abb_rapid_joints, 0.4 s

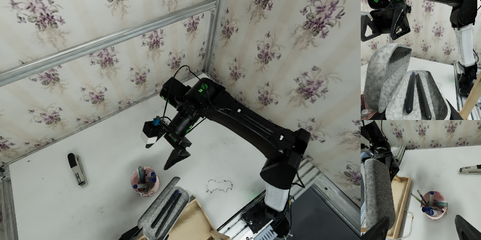R joints 22 115 119 -83 -58 -66, 327 -33 285, -18 83 -52, 98 12 -15, 89. L joints -32 43 11 33 40 -3, 170 69 223, 31 -95 1, -95 -31 4, 65. Camera 151 1 757, 44 -28 -86, -54 -84 0
T_ROB_R: MoveAbsJ [21.5,114.9,118.9,-82.7,-58.0,-65.6], vmax, fine, tool0;
T_ROB_R: g_MoveTo 89.4;
T_ROB_L: MoveAbsJ [-32.0,43.5,10.8,33.2,39.7,-3.4], vmax, fine, tool0;
T_ROB_L: g_MoveTo 64.9;

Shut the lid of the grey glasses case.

T_ROB_R: MoveAbsJ [27.0,119.4,126.6,-84.7,-57.8,-74.2], vmax, fine, tool0;
T_ROB_R: g_MoveTo 90.0;
T_ROB_L: g_MoveTo 24.7;
